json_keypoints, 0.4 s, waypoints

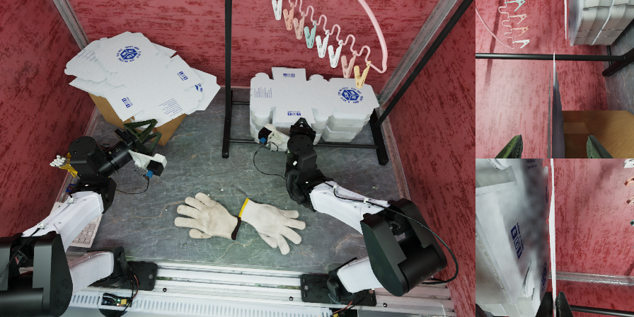R 418 -186 216, 98 -16 -11, 11 1 99, 2. L 345 225 240, 77 -63 -2, -3 0 -100, 53. Camera -88 -23 853, 50 2 -86, 6 -100 1
{"right": {"points": [299.8, -167.0, 228.9, 416.3, -186.4, 204.9, 418.7, -186.2, 226.4]}, "left": {"points": [251.8, 300.8, 242.2, 343.6, 224.7, 203.0, 345.8, 224.9, 276.4]}}

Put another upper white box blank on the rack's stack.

{"right": {"points": [315.8, -167.3, 229.3, 431.9, -187.7, 204.7, 434.3, -188.1, 224.6]}, "left": {"points": [256.8, 297.1, 247.5, 350.0, 221.7, 210.1, 350.1, 221.4, 283.8]}}
